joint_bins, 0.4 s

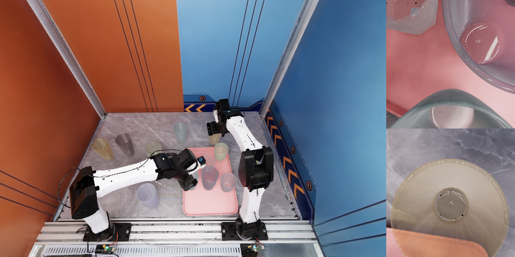R joints 11 110 100 -54 0 0, 460 -220 159, 43 8 -90, 18 -98 0, 93. L joints -61 101 81 -44 0 1, 205 -68 122, 21 -38 -90, -88 -48 -1, 78. Camera -127 -87 880, 64 1 -77, -1 -100 -1

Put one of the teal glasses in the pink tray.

128 152 147 128 128 128 255 128 129 119 133 127 129 171
